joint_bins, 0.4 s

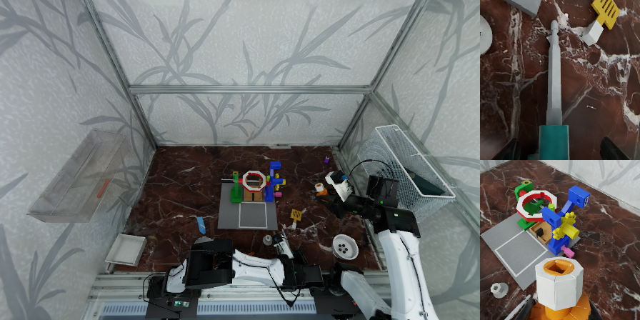R joints -12 51 60 -57 -43 -38, 240 -237 275, 62 57 -55, 68 -74 0, 37. L joints -90 118 80 -30 -35 -106, 94 -147 50, 57 -30 -76, 21 -84 49, 62. Camera -111 61 894, 64 -1 -77, -1 -100 0

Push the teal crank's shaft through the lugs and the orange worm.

128 128 128 128 128 128 0 128 129 128 129 128 128 172
